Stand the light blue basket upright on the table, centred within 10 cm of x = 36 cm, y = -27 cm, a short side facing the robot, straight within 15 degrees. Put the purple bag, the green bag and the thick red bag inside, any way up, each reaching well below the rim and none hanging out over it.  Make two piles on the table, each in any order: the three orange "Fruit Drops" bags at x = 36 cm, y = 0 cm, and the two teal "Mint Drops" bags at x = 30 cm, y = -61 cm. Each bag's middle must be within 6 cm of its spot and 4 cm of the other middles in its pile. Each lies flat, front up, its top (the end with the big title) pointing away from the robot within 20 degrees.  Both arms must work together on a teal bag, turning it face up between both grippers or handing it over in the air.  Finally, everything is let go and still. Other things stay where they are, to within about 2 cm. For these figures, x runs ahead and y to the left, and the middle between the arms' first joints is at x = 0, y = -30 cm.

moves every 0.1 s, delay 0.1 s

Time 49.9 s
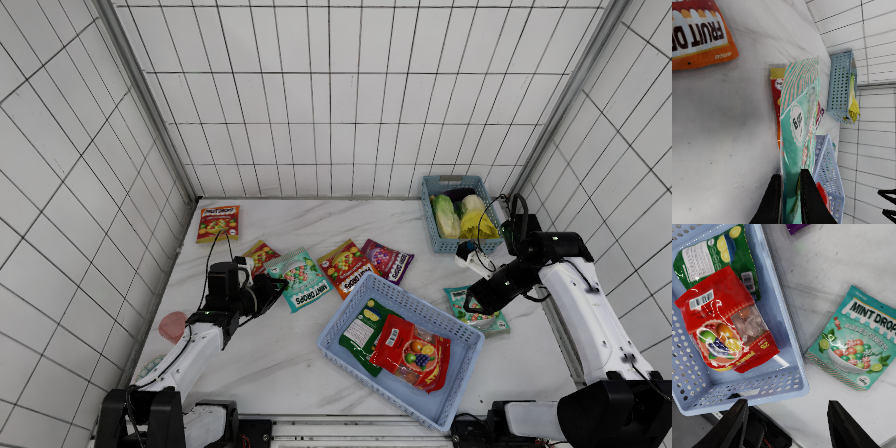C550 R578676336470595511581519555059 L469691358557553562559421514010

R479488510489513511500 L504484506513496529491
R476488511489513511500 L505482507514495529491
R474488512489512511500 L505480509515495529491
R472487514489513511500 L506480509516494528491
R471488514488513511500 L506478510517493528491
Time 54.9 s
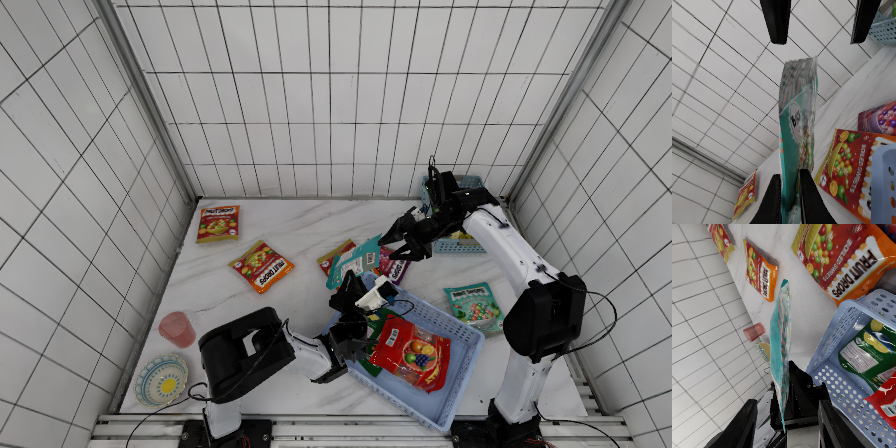C550 R528668366423564500560572466046 L511680359500498600563577502009

R493514505499502498500
R495515505499502498500
R494517504499502497500
R493519504499502497500
R493519504499502497500
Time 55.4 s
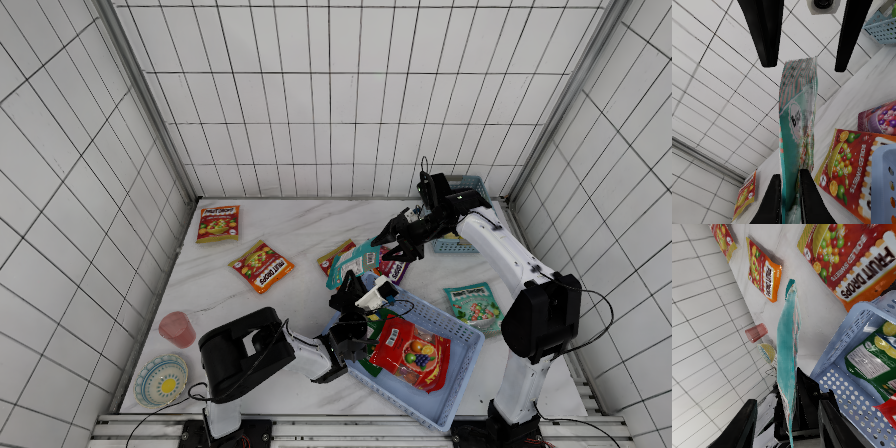C550 R524669367423563501560573467046 L511680359500498600563577502009

R494519505499502497500
R496518505499502497500
R499516505499502497500
R501516504498502497500
R502516504498502497500
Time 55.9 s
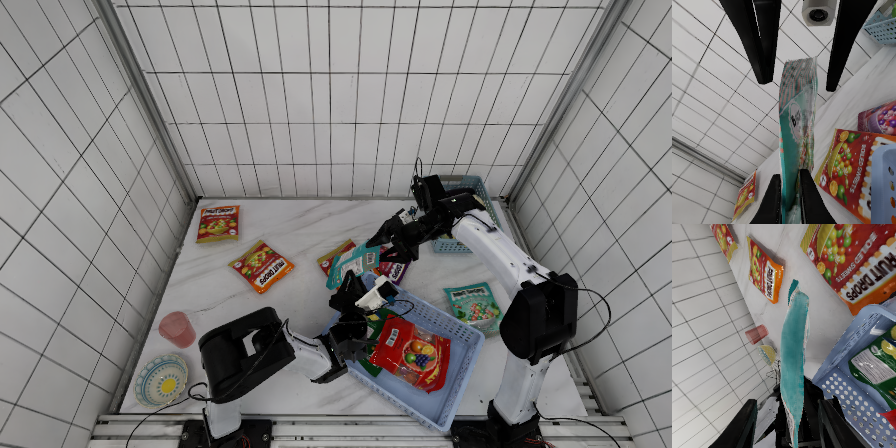C550 R522670367422563502559574467046 L511680359500498600563577502009

R502516503498502497500
R502516503498501497500
R502514503498501497500
R501509503
R500508502
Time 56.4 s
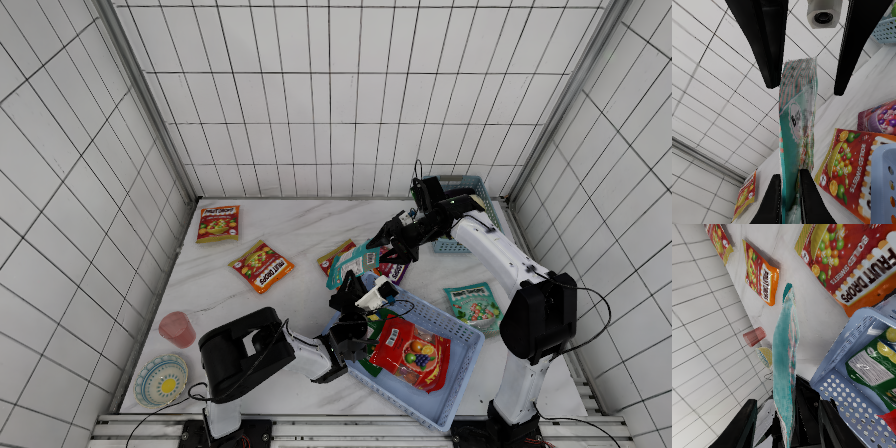C550 R523672367424565502560572466046 L511680359500498600563578502009

R500507502
R500505501
R500502500
hold
hold
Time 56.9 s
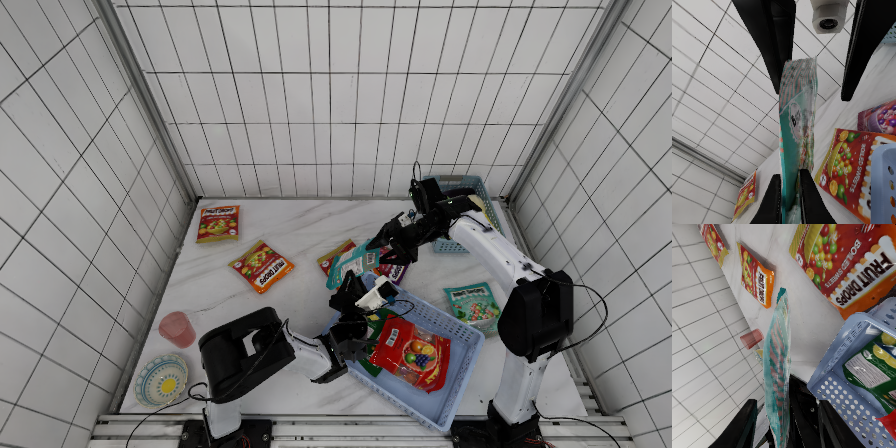C550 R523674368424565501561571465046 L511681359500498600563578502009

hold
R500499499500500500460
R500499499500500500460
R500500499500500500475
R502501498499500499489 L498496501
R502501498499500499490 L498496501
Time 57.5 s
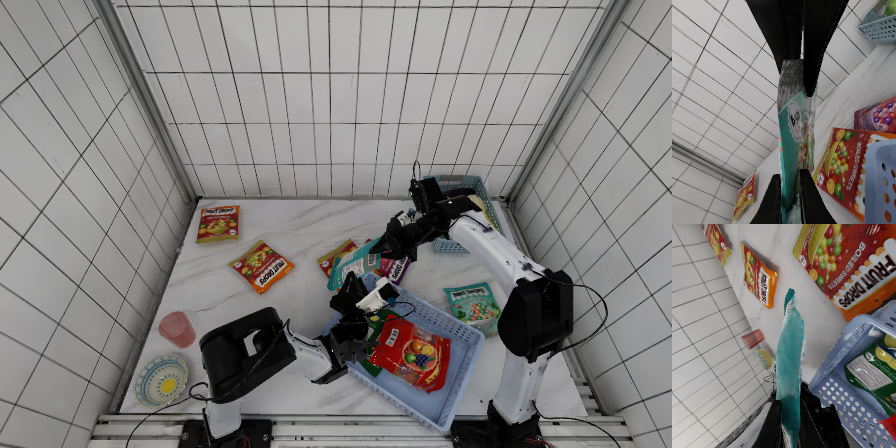C550 R522674368424565502560572466011 L512682359501499600562578500009

R502501498499500499490 L498496501
R501501498 L499496501
R501501498 L499496500
R501501498 L500496500
R501501498 L500496500
R501501498 L499496500
R501501498 L499496500
R501501498 L500497500
R501501498 L500497500
R501501498 L500497500
L499497500
L500497500
L500497500
L500497500
L500497500500500499538
L500497499500500499538
L499498484500500499528
R497493503502499503490 L499502469
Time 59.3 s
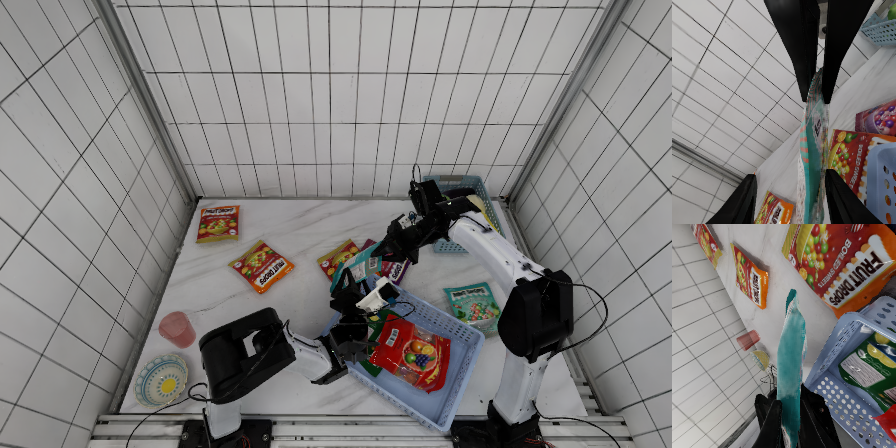C550 R523676367426567501562569463011 L512680358501498600563578501046

R496492504503499503490 L497502463
R500485507509497502490 L493501467497501504500
R502478508515495502490 L490503476494502510500
R506470507522492501490 L484508485492504516500
R510462506527490500490 L482513490490506519500
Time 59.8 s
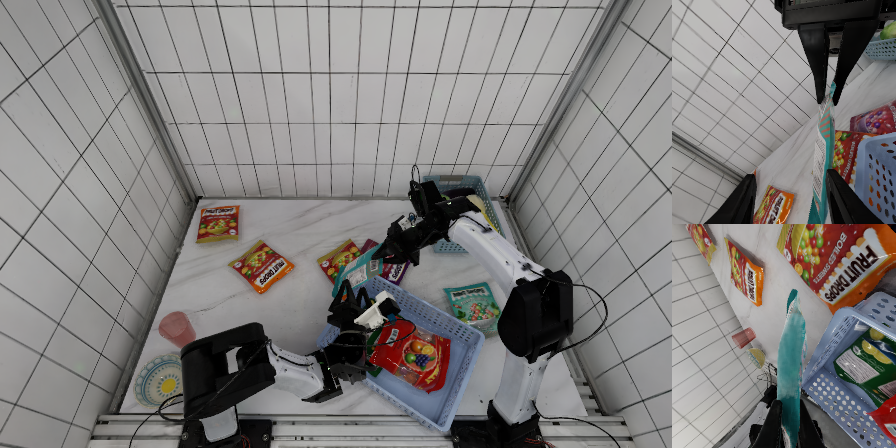C550 R524676366428569500566569471011 L508672346504497600567575500046

R513456504530489499490 L478523495489507523500
R516453503532489499490 L477529498488509525500
R519458502532489498490 L472534504487509525500
R521463501532489496490 L469536506487510524500
R523468500531489495490 L469538508486511523500
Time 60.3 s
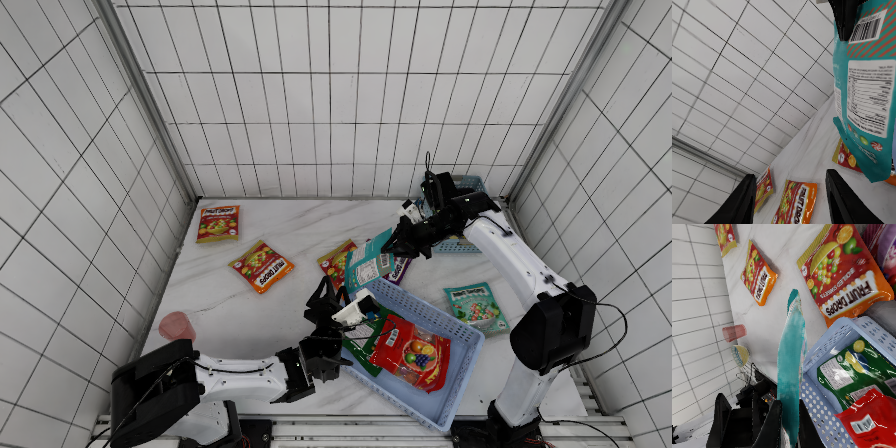C550 R530665365430570512571571499011 L497669347508502600557582493046

R524473499530489493490 L471540508486512523500
R526478498529489492490 L473542508486512523500
R527481498528489491490 L474545507485512523500
R528483497528490490490 L475546507485512522500
R529483497529490489490 L475545507485513520500
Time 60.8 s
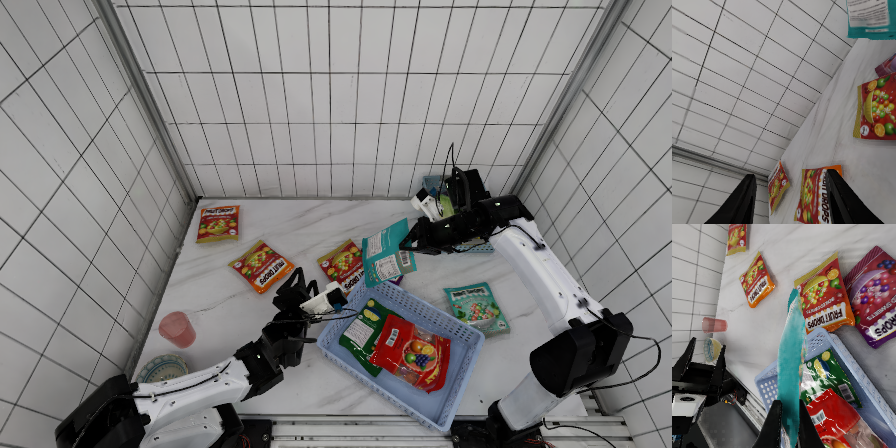C550 R541660361436572525576558528011 L480672353512509599545588486046

R530484496529490489490 L476546507485513519500
R531484497529490488490 L477546507484513518500
R532486499529491487490 L479547507484514516500
R532487500530491486490 L480547506483514515500
R532490500530491486490 L481548505483515514500
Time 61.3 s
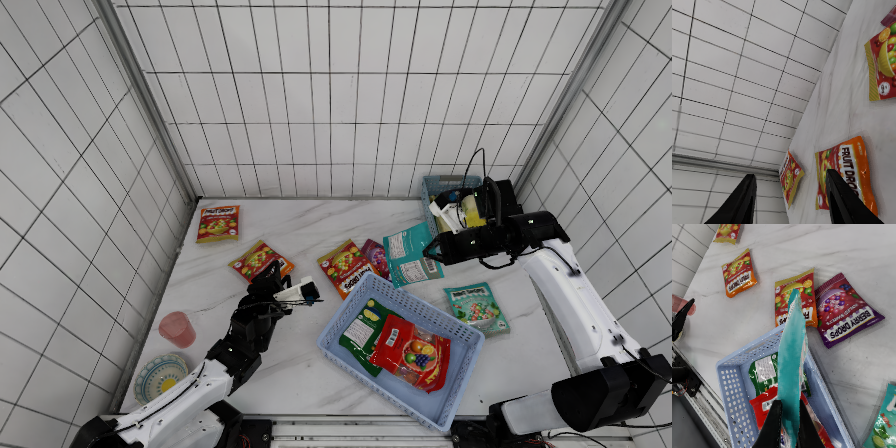C550 R554659355444574537580535549011 L465676360514517598531593480046

R533490501530492485490 L482547505483515513500
R533491502530492484490 L482547505483515511500
R533491503530492483490 L483548506483515510500
R533494504529492482490 L484545506484514509500
R533495504529493481490 L485539508486514508500
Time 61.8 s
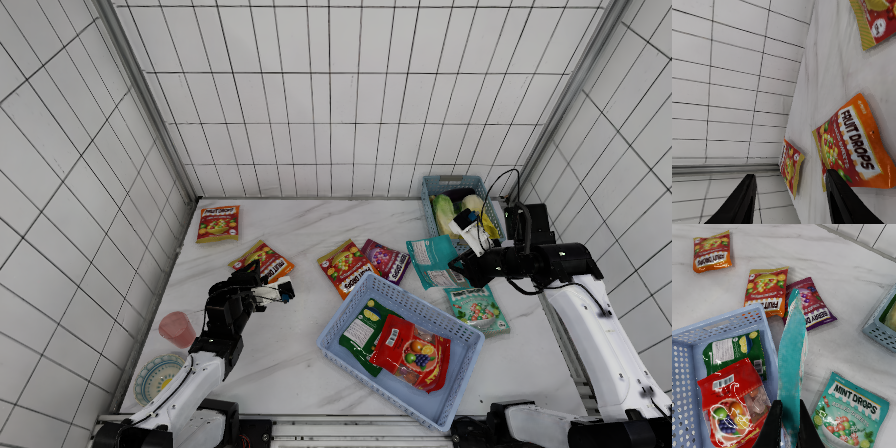C550 R568662350455573551579505562011 L451687365516530594516593468046

R533498504528493480490 L485534509488514507500
R533498504528493479490 L484532510488514507500
R533499505527493479490 L484533510489514507500
R532500506527493478490 L485535509488514506500
R531503506526493477490 L486540507487513506500
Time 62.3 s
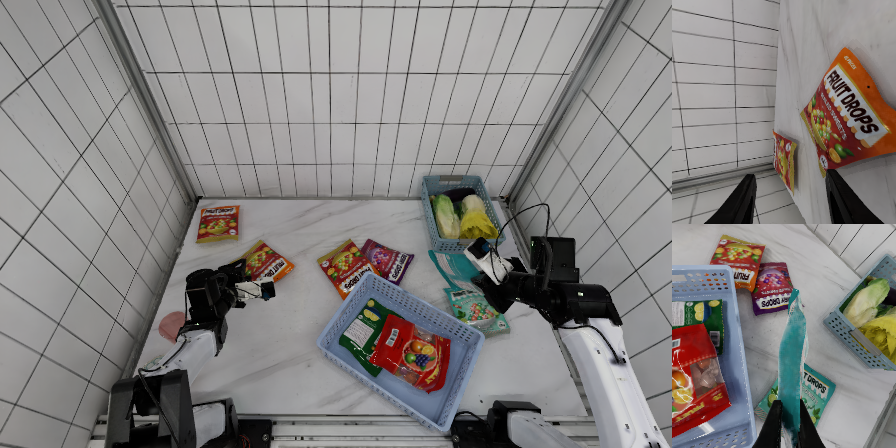C550 R582669345468570564571473565011 L439694372520539590502592460046

R529504506526492476490 L487543505487513507500
R527504507525492475490 L491547502486513507500
R526504509524492474490 L493550500485513507500
R523504510523492473490 L499550496485512506500
R523505511523492473490 L503549493485510504500
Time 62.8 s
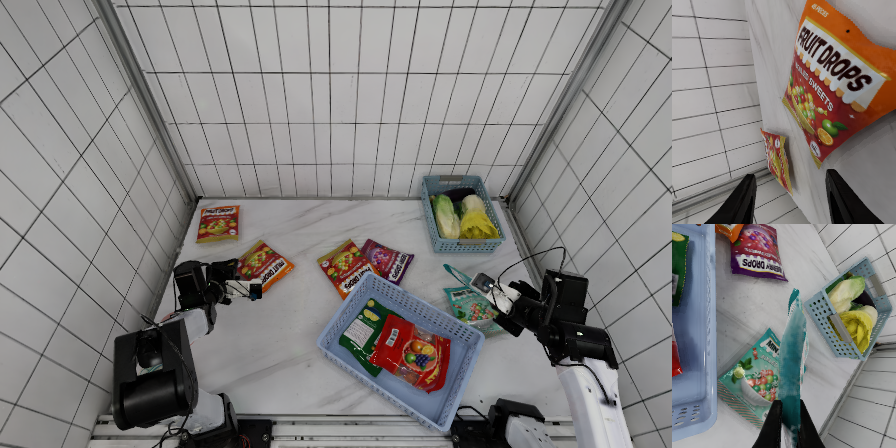C550 R592680341481566573554445564011 L430704378521548585484588455046

R520506511522492472490 L508543490487508501500
R519505512521492472490 L509537490488506498500
R516504513520492471490 L509531491490504496500
R516503514520492471490 L509528492491503495500
R514503515519492470490 L509526491491503495500
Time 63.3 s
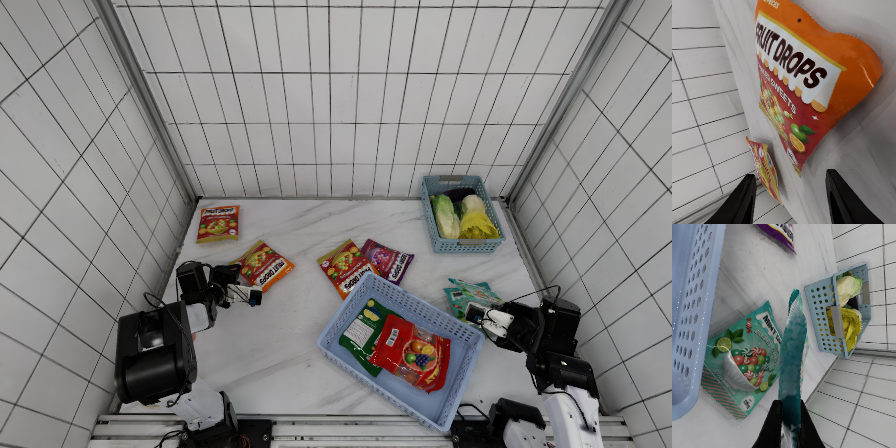C550 R597692339491560579526425560011 L430711378522552582477585452046

R512503515518493471490 L510525490491503494500
R510492515517495478490 L510524489491503494500
R508489515515497485490 L510524488490502494500
R507490514513499491490 L510525487489502494500
R506493513511500494490 L511525487489502494500
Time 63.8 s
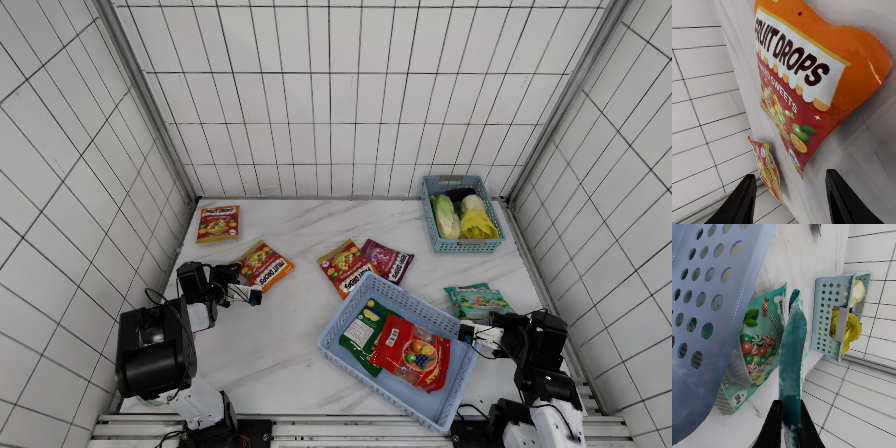C550 R599700340497556583504417556011 L430711379522551583476586454046

R505492512511501496490 L510525487489502494500
R504493511509501497490 L509523487490502494500
R504494510508501498490 L507518488491501495500
R503495509507501498490 L506512491494501496500
R503497508507501499490 L504508494496501497500
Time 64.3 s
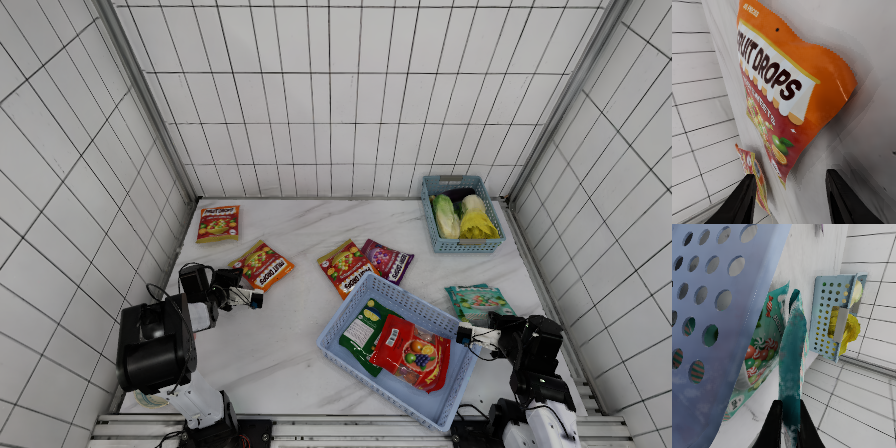C550 R599702341498552585501415552011 L431716377525556579479583448046

R503498507506501499490 L502505496497500498500
R503497507505501499490 L501503498
R503496506504501500490
R502495505504501500490
R502495505504501500490
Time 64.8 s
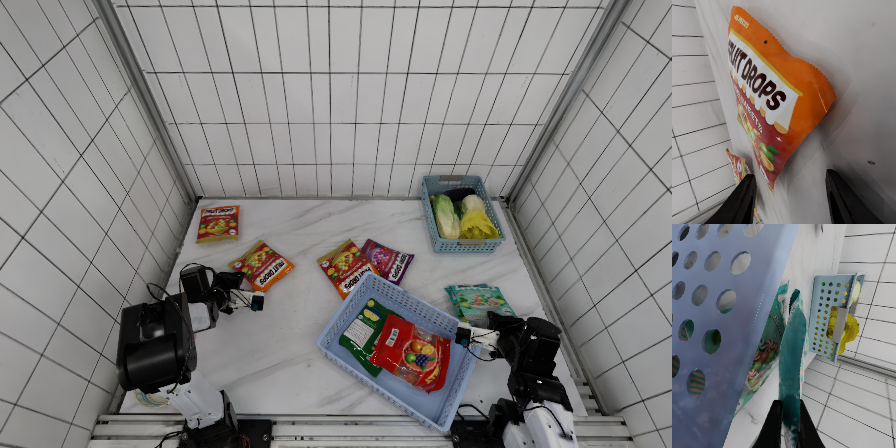C550 R600703342498551586500414551011 L432717376527558577480582446046

R502495505503501500490
R502495505503501500490
R502494504503501500490
R502494504503501500490
R502494503503501500490
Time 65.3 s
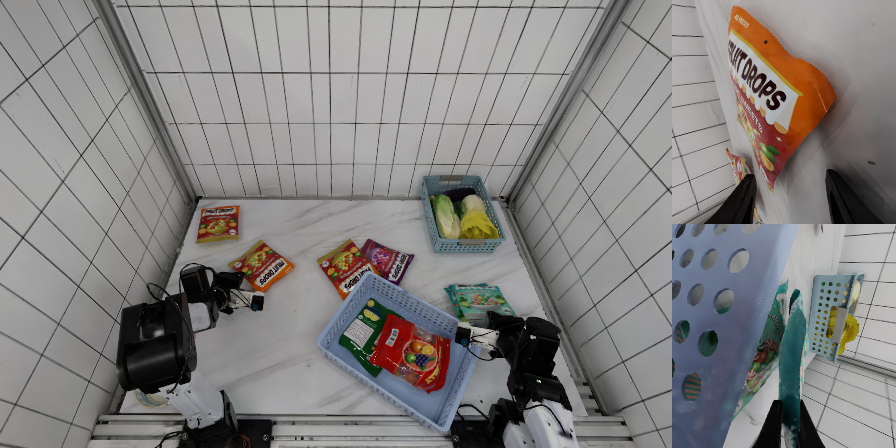C550 R600703342499550586500414550011 L432717376527558577480582446046

R501494503
R501494503
R501494502
R501495502
R500496501
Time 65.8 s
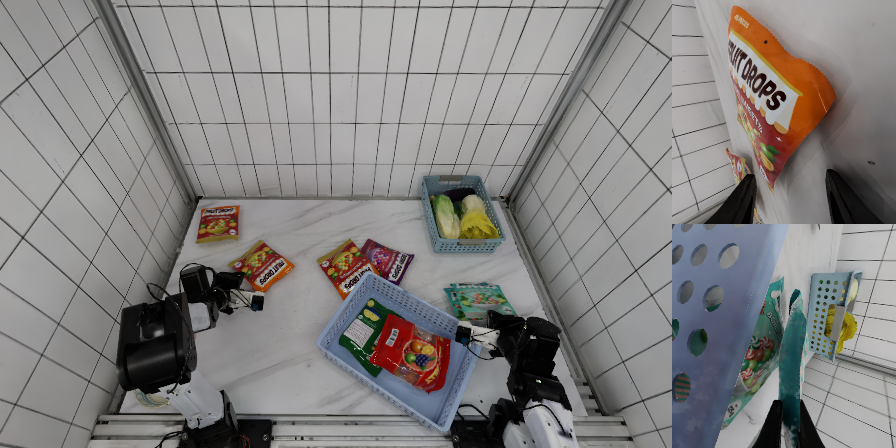C550 R600703342499549587501413549011 L432717376527558577480582446046

R499497501
R499497501
R500498501
R500498500
hold
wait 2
